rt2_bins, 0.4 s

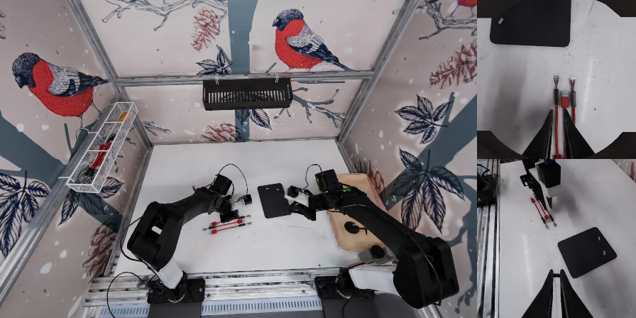R 253 -135 143, 16 68 -72, 97 -26 -2, 12. L 275 86 53, 8 -48 -87, -98 -19 2, 16. Camera -101 73 891, 64 0 -77, -2 -100 -1

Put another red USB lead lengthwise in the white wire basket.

0 128 128 128 128 128 128 255 131 117 113 127 126 127 212
